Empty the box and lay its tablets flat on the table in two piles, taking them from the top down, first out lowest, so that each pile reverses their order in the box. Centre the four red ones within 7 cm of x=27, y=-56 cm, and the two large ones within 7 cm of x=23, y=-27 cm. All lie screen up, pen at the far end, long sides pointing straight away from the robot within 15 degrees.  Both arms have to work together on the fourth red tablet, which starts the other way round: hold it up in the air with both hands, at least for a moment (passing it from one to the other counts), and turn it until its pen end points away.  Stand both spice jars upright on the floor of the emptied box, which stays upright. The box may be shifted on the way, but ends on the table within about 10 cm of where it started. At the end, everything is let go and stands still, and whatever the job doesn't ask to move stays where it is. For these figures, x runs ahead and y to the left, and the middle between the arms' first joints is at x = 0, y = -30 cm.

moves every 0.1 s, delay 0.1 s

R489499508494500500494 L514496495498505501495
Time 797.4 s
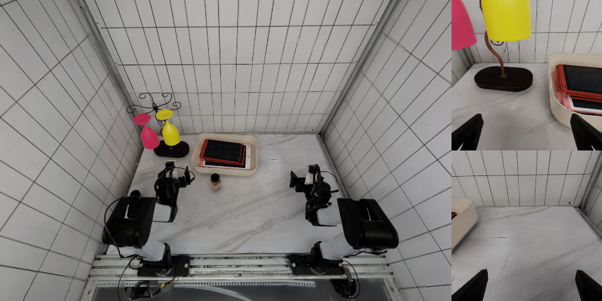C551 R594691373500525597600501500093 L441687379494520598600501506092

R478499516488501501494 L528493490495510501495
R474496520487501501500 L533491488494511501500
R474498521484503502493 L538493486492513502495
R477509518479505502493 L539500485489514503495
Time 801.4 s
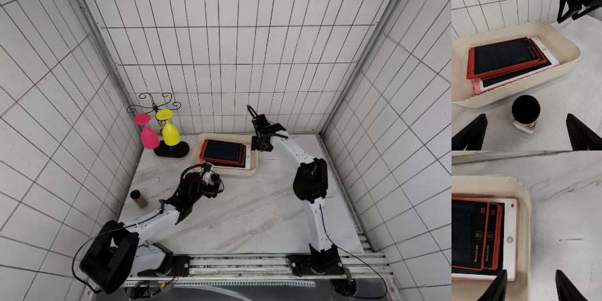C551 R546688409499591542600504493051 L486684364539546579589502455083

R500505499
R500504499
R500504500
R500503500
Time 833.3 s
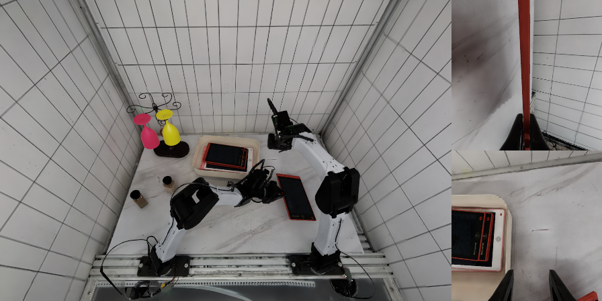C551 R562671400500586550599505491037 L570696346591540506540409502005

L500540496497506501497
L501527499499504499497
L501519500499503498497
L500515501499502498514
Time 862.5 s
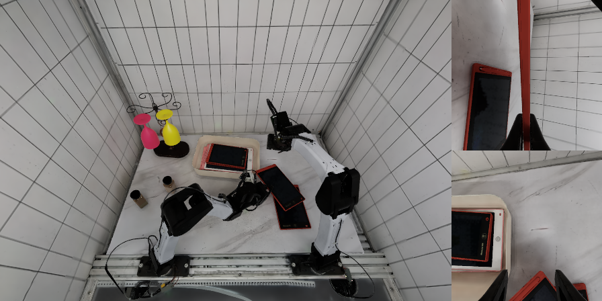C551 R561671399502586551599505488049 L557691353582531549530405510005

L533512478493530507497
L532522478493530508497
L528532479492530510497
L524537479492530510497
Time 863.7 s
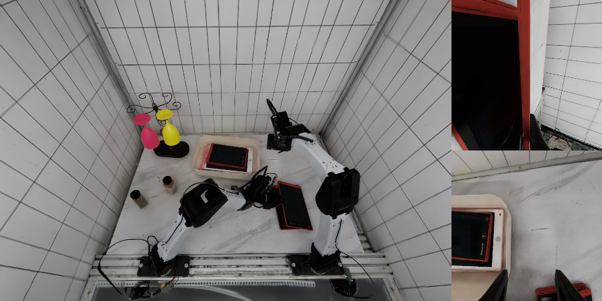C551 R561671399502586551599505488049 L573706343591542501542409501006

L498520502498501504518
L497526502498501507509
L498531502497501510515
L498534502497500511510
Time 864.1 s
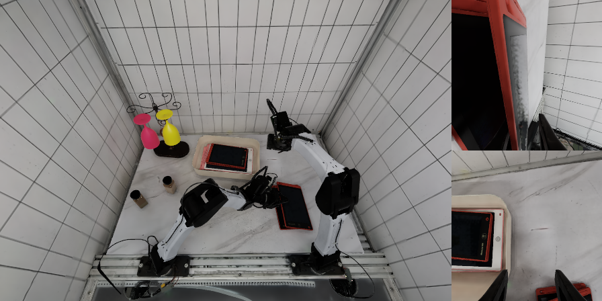C551 R561671399502586551599505488049 L573707343590544501544410499029

L495530502497500510505
L491527502497499508500
L476523502497499506500
L466520502497499505500
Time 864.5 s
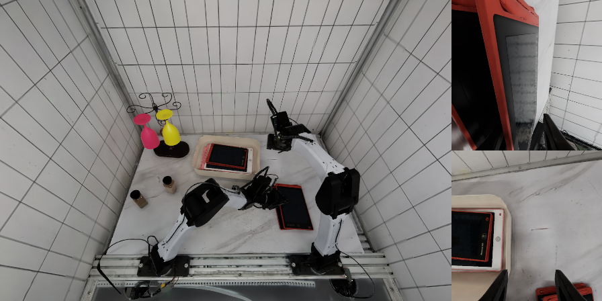C551 R561671399502586551599505488049 L572710343588547500547412499034

L459517502497499505500
L468485503
L475466501
L486469498
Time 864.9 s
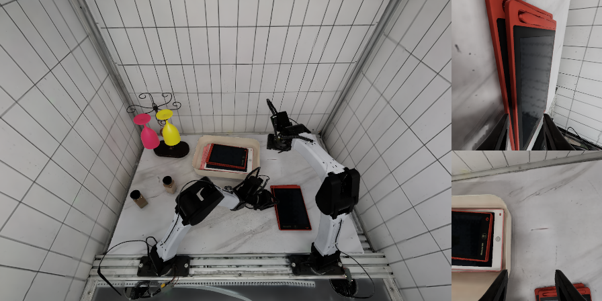C551 R561671399502586551599505488049 L562712344586550502550414501034

L492481497498502501500
L493504496496502504500
L492518495494501506500
L492517496494501506500
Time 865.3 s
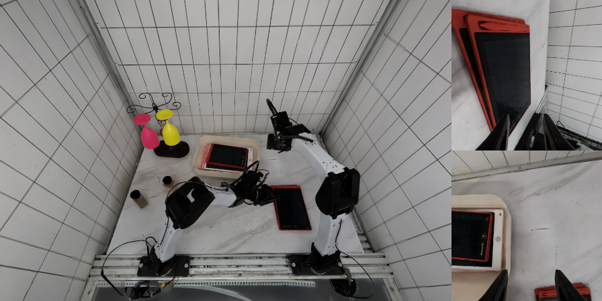C551 R561671399502586551599505488049 L561701344588547503547412498034

L493516497495501505500
L493515497495501505500
L494514498495501504500
L494514498495501504500
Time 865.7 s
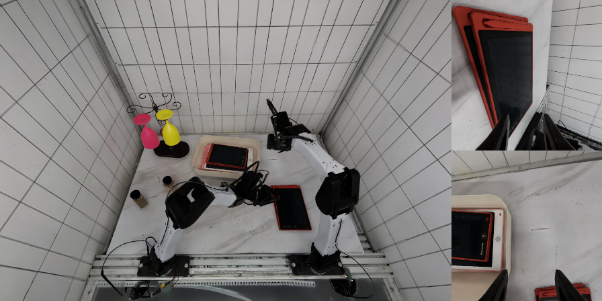C551 R561671399502586551599505488049 L561702343588548502548412498034

L494514498495501504500
L494514499495500504500
L494514499496500504500
L494514499496500504500
L494514499496500504500
L494514499496500504500
L494514499496500504500
L494513499496500504500
L495512498496501503500
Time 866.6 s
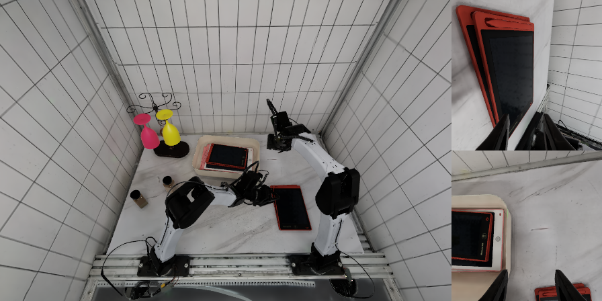C551 R561671399502586551599505488049 L560703344587549502549413500034

L497510497497501503500
L498509497497501502500
L499509497
L499508498
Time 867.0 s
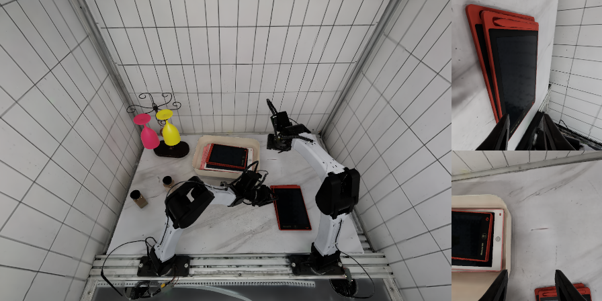C551 R561671399502586551599505488049 L559703344587550501550413501034

L499507498
L499508498
L499508498
L490500507500500505500
L481492516502499509500
L475484523503498511500
L474472529506498511500
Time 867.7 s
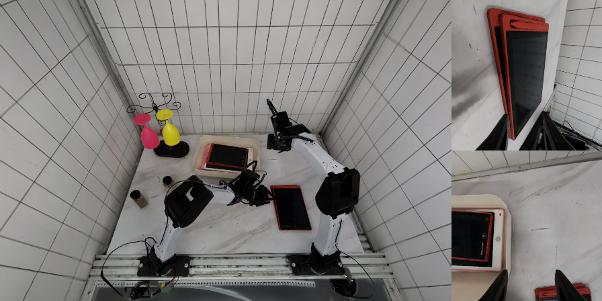C551 R561671399502586551599505488049 L555706345583556500556417502034

L474466531508499510500
L473472528508499511500
L468481527507499513500
L465485526506498515500
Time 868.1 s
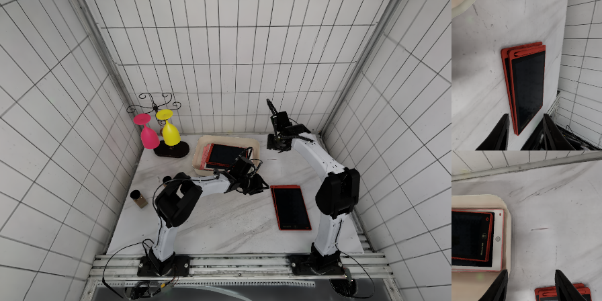C551 R561671399502586551599505488049 L547698356578562506562422498034

L467485526506499515500
L466482528507499514500
L466481528508499514500
L465483527507499514500
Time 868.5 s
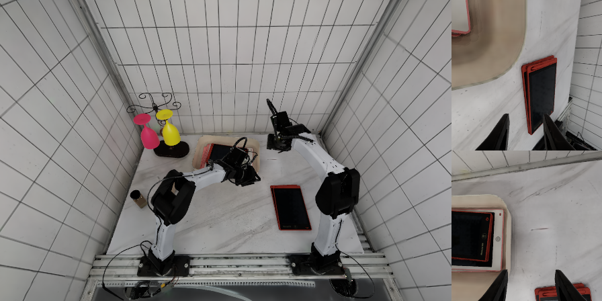C551 R561671399502586551599505488049 L536694366568572511573432495034

L464485527507498514506
L464486528506498515506
L465490527506499515500
R491507503 L465493528505499515500
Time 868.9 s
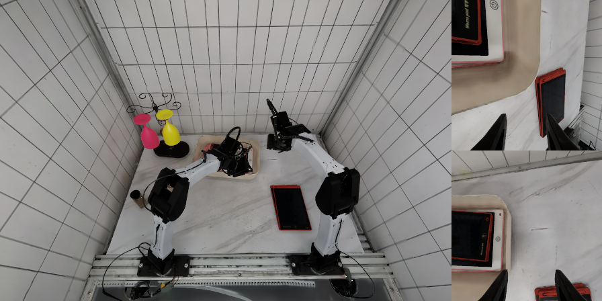C551 R561671399502586551599505488049 L526687376560578519580441492040

R482514506 L463501528504499516500
R477519508499500499500 L463508525502498517500
R469525511 L462508526502498517500
R466529513498500498500 L463506527503498517500
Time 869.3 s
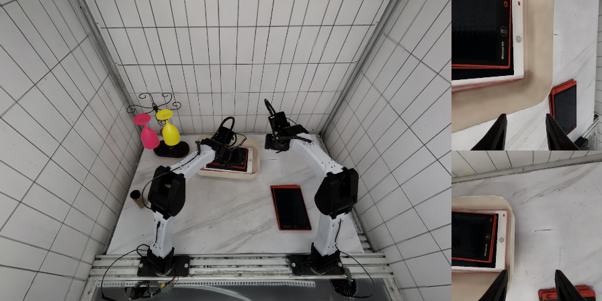C551 R556673400501586551599505490049 L516685386550583524587451490040

R468526514 L464504527504498516500
R469523514 L463505528504498516506
R469520515501502498500 L462506528503498517506
R470520514 L464506528503498516500
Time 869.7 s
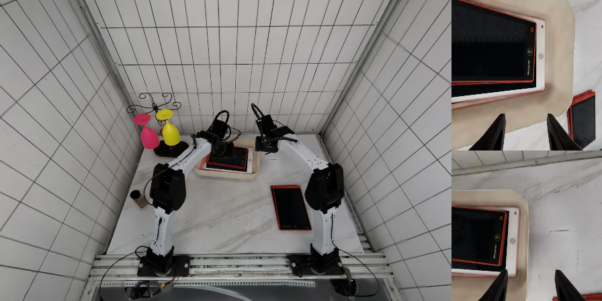C551 R548678402501586550600504491049 L507684394540587530591461489044

R469524513499501497500 L462508528503498516500
R469526512499502497500 L461509527503498517500
R471526511498502497500 L462510527503498516500
R473530507497502497500 L462511528503498516500
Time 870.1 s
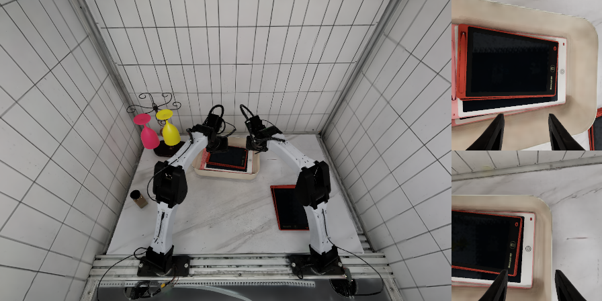C551 R537682407500585553600505492049 L497684404529589535596473489045

R474532506497502496500 L463513527503498516500
R477533505497502496500 L465513525503498515500
R484529503497502496500 L474512517501498513500
R493523500497502496500 L478513513501498511506
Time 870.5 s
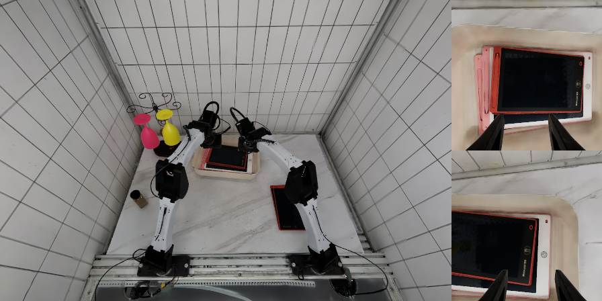C551 R528688410500585552600504493049 L486686414516590540599486490045

R499516499497502496500 L482513512501498510506
R501513499498502497500 L483515511501498509500
R500513499498502497500 L483515513501498508500
R500516499497502497500 L484513512502498507500
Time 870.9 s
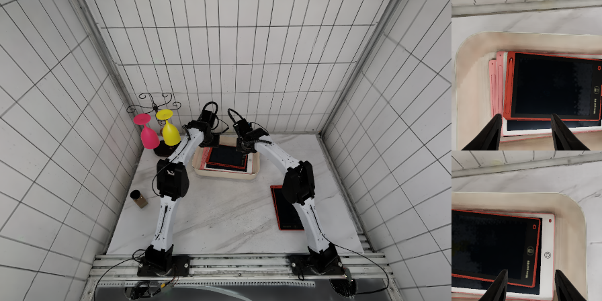C551 R527688410501585552600504492049 L482689416510591541599493490051

R500516499497501497500 L487509512502498506500
R500516499497501497500 L489507511503498506500
R500516499497501497500 L491508511502498505500
R500517499497501497500 L491509511502498505500
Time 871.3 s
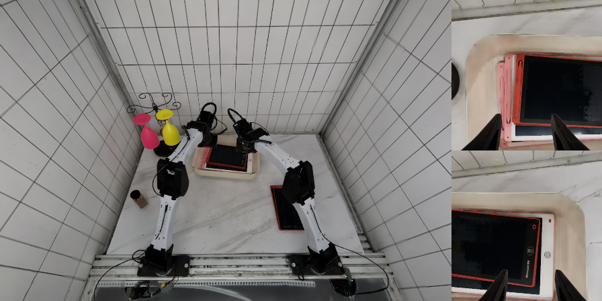C551 R527688410501585552600504492049 L479691418507590542599497490051

R500517499497501497500 L491509510502498505500
R500517499497501497500 L492507509501498504500
R500516499498501497500 L494505507501498503500
R500517499497501497500 L495505506501498503500
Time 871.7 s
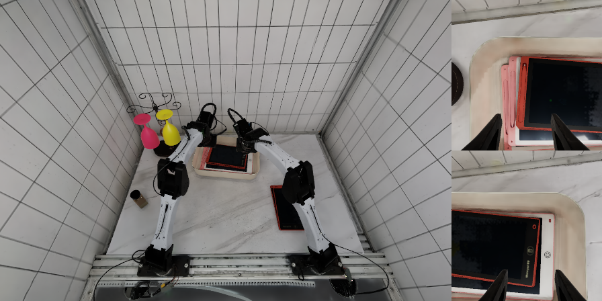C551 R527688410501585552600504492049 L478692420505590543600499490051

R500515499498501497500 L495506503500498503500
R500514499498501497500 L495506503500498503500
R500512499498501497500 L496506503500498502500
R500512499498501498500 L496506503
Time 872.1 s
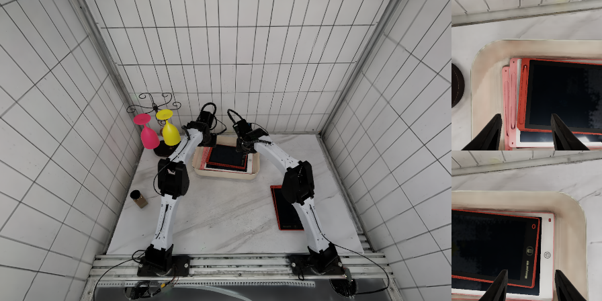C551 R528689410502586552600503492049 L478692420505590544600500491051

R500512499498501498500 L496506503
R500511499 L496506503
R499511499 L496506503
R499511499 L496506503
R500511499 L497506503
R499511499 L497506503
R499511499 L497505502
R499511499 L497505503
R500511499 L497505503
R499511499 L497505503
R499511499 L497505503
R499511499 L498505503
R499511499 L498505502
R499511499 L498505502
R499511499 L497505502
R499511499 L497505502
R499511499 L498505502
R500510498 L497505502
R500506498 L497505502
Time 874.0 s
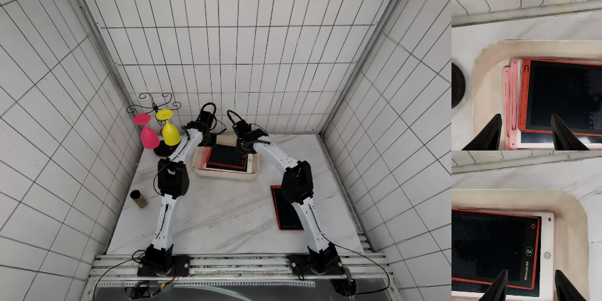C551 R528691410503586551600502491049 L477692420504590544600500491051

R499502499 L497505502
R500502499 L497505502
R500516504498500499500 L497519507
R500530509497500499500 L498532511
R501539512496500499500 L498539514
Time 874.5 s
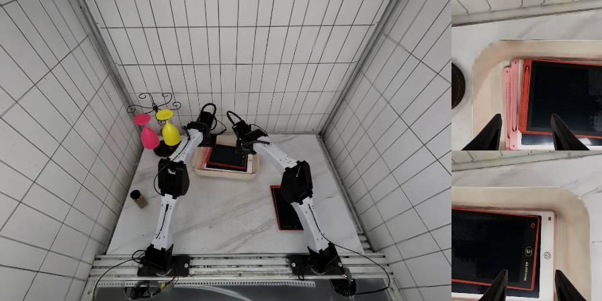C551 R527692410503586550600502491049 L477694421504590544600500491051

R502541509496500499500 L498540509
R501535506 L499537505
R500526506 L500531503
R501526505 L501526504
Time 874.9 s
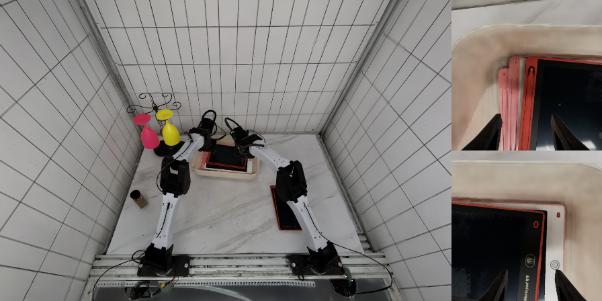C551 R527705411505588546600499491049 L476706423502591542600501492051

R502527501499499501500 L500523503501500501500
R503528499498499501500 L499524499499500502500
R503528496496499500500 L498525496497500502500
R504529495495499500500 L498528492496500502500
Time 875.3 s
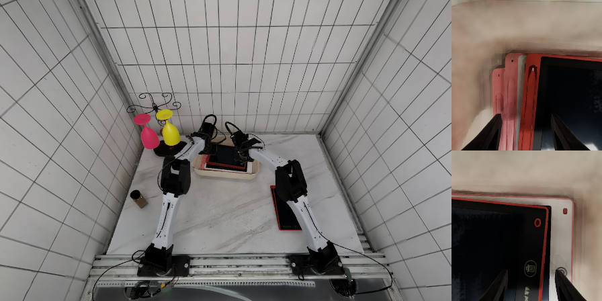C551 R527711411505588546600499491049 L476712424502590543600501492051

R505528494495499502500 L498529490494500500500
R505529492495499504500 L497530487493500497500
R506530490493499505500 L496531484490500495500
R507531487492499506500 L497532481489500494500
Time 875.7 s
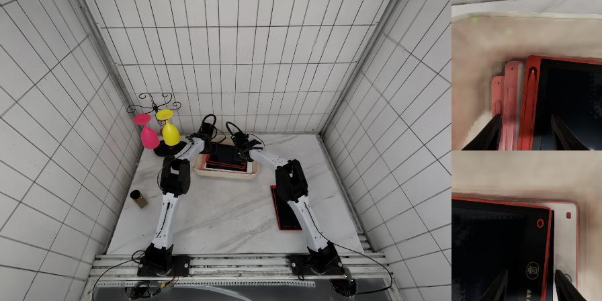C551 R526712413502587549600503491049 L477713426505589546600499492051

R497528487492498506500 L507530480489501494500
R487526487493496506500 L518528478489503495500
R478523487493495505500 L527527476490504496500
R472520489494494506500 L532525476490505495500
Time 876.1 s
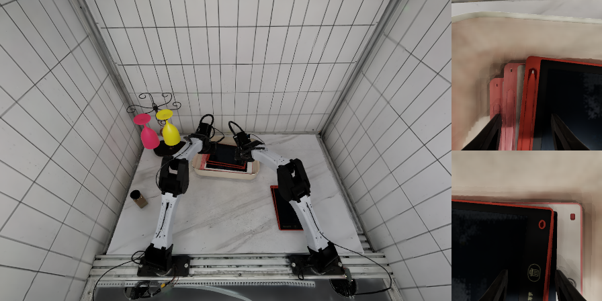C551 R526712413497587549599509491049 L477713426510588546599493492051

R465517489495493507500 L541524476490507494500
R461515489496492508500 L546523475490509493500
R460510490497492509500 L540518479492508493500
R458506492499491510500 L542514481493508492500
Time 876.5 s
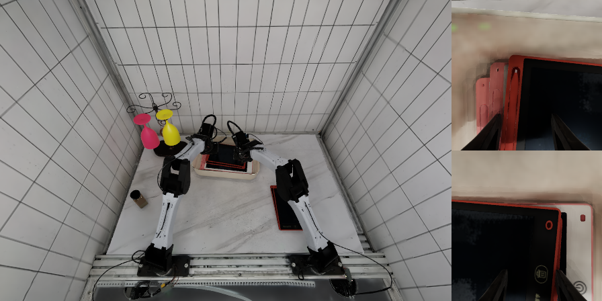C551 R524712414495587549599510491050 L480713426511588546599492491051

R460490491501491511500 L542497480494508491500
R461473491502491513500 L542481480495508489500
R463458490503491515500 L543464479496508487500
R464442489504491517500 L544448480498508486500
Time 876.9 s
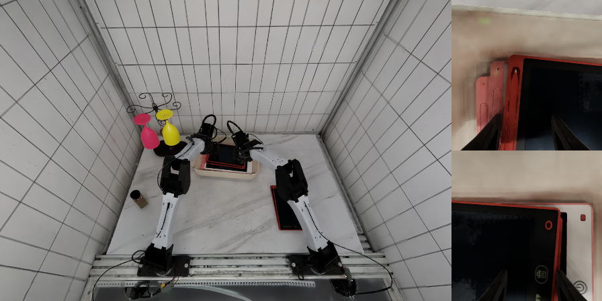C551 R523712414495587548599511490050 L480713424511589544599492492051

R469428485505491518500 L548434476499508484500
R469431488506492517500 L548436480502508484500
R468441492507492516500 L547444483503508485500
R472443491506492516500 L550442480502509484500
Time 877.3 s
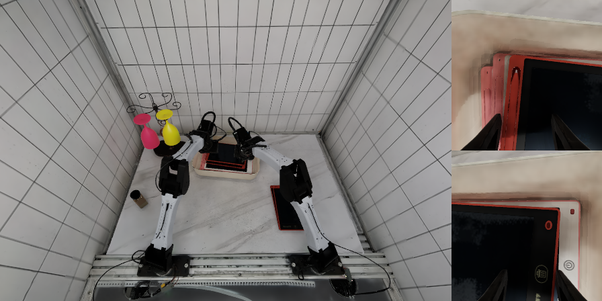C551 R524701411492587549599514491050 L481704422513589543599489493051

R476441485504491517500 L554440473500509484500
R476447486504491516500 L553444474500509484500
R474451490505492516500 L551447479502509484500
R474445490506492517500 L551440477503509483500
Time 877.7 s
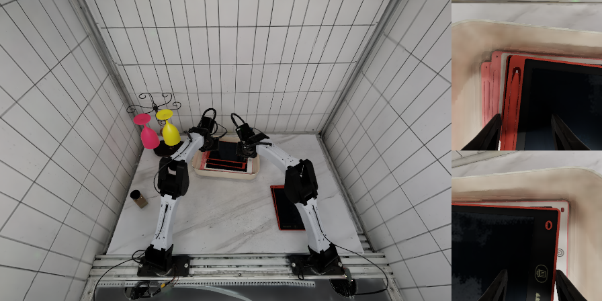C551 R526695408491587548598516490050 L483699419514590542599487494051

R472456490505491516500 L549449478502510484500
R480456481505491515500 L556448467501510485500
R478461484505492514500 L554452471502510485500
R484459479505492514500 L558452462502510485500
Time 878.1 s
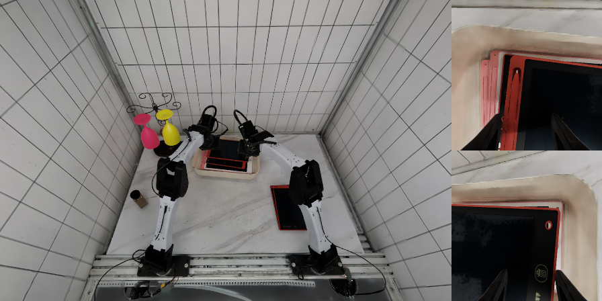C551 R529689404489588547598517490050 L486692416516589542599485493051

R478461488507492515500 L552460468502509486500
R480463484507491514500 L554463465501509487500
R485466481508492514500 L558468462502508487500
R490471475508491514500 L561474453502508487500
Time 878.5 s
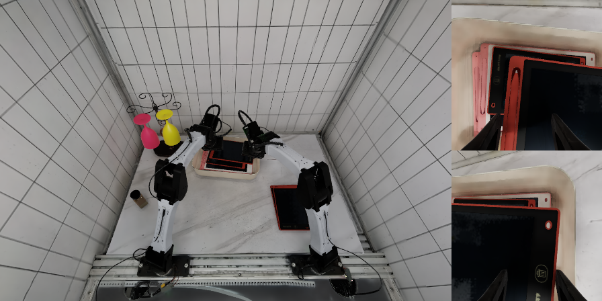C551 R534686398490588546598517489050 L490688410518589541598484492051

R484471482508491515500 L555474460503507488500
R482470489510491516500 L553471467505507487500
R483471490511491516500 L553471470506505486500
R488475480510490516500 L557475460506506486500
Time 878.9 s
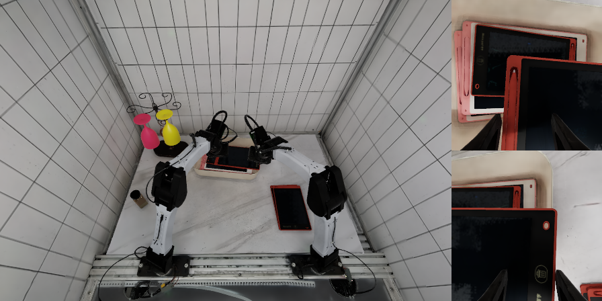C551 R539687391491589545598516488050 L496689400518590540598484492051

R490475478510490515500 L559475458505506486500
R484482488511491515500 L553482469506506486500
R476488499512490515500 L545487482507505486500
R470495505511490515500 L539493489506505486500
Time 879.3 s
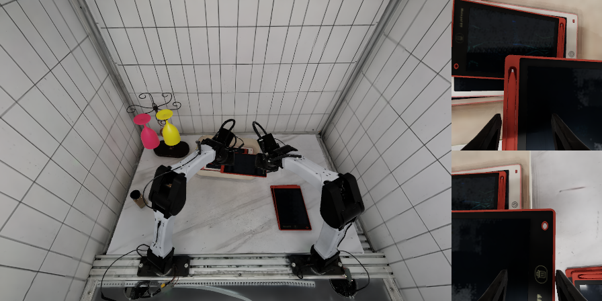C551 R547690381491589545598517487050 L503693390518590539598484491051

R468490507511490515500 L537487492506505486500
R469486507510490515500 L538483493506506486500
R469485507510490515500 L538481494507506486500
R470486506510490514500 L539482493506506486500
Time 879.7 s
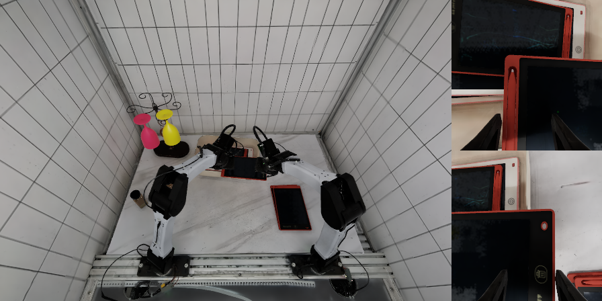C551 R547694381490588546598517488050 L503697389518590540598484493051

R470486505509490514500 L539482492506507486500
R470486505509491514500 L539482491505507486500
R470486504508491514500 L539486489504508486500
R471487503508491514500 L540489487503508487500
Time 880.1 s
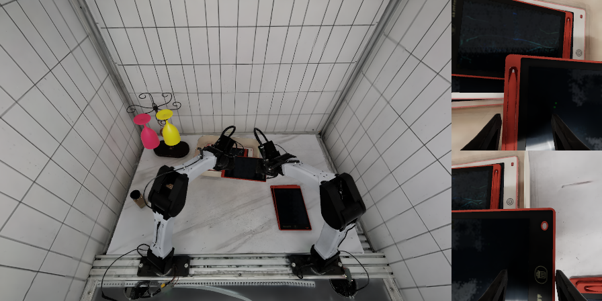C551 R547696382489587548598519489050 L503698390518588543598484493051

R471488502507491513500 L540490486502508487500
R471488502506490513500 L540489486501508487500
R471488501505490512500 L539488485501509487500
R471488501505490512500 L539488485500509487500
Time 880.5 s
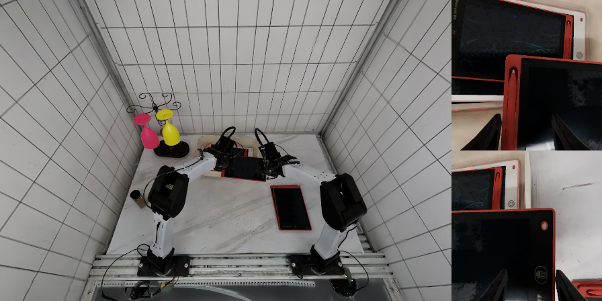C551 R547696382488586549597520489050 L503699390517588545598484493052

R471488500505490512500 L539488484500509487500
R471488500505490512500 L539487484500509488500
R471488500504490512500 L539488484500509488500
R471488499504490512500 L539488484500509488500
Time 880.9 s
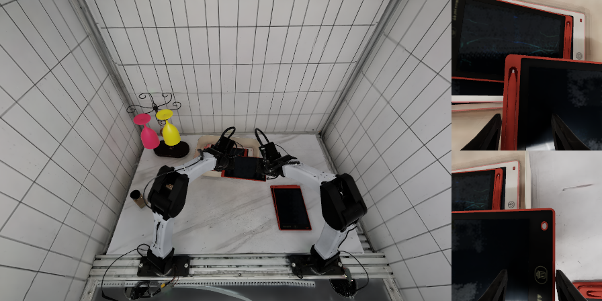C551 R547696382488586550597520489050 L503699390518587545598484493052

R471488499504490512500 L539487484500509488500
R483491498503492509500 L527491485499507491500
R494495496501495506500 L514494486498504493500
R505498494500497503500 L502497487497502496500
R516501492499499500500 L491500488497500499500
R517479493 L489480488496500500500
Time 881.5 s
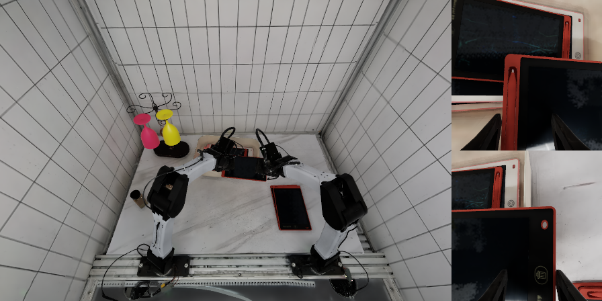C551 R547697382486586549597521490050 L503699390519587546598482493052

R514458494 L491461488496500500500
R514450505501498497500 L495458483500496494500
R513447516503497496500 L501456481505491487500
R517458523502497494500 L505466476507487481500
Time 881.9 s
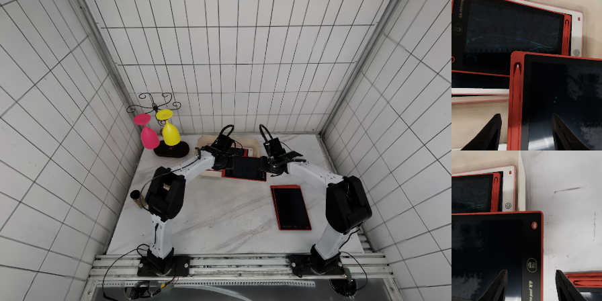C551 R550689383488586549597520489050 L501694388519588544598482495052

R522473523499498491500 L511475478508484478500
R524485524497498489500 L518482481510483476500
R524490523496498488500 L521482484511482475500
R523485522497498488500 L521479487513481474500
